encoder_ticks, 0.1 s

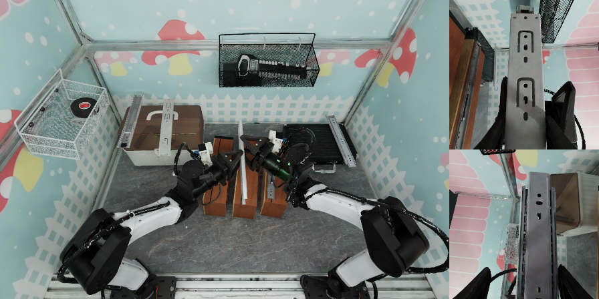R joints 31 89 48 46 -21 89, 373 -12 277, 62 78 7, 8 2 -100, 69. L joints -38 83 41 43 13 -87, 333 5 261, 64 -77 2, -5 -2 100, 41. Camera -127 57 873, 63 -1 -78, 0 -100 1
2405,3060,2590,2572,1806,3060,69,1616,2988,2512,2536,2198,1059,41

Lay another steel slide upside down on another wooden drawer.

2397,3040,2568,2565,1797,3061,70,1616,2983,2511,2552,2199,1057,0
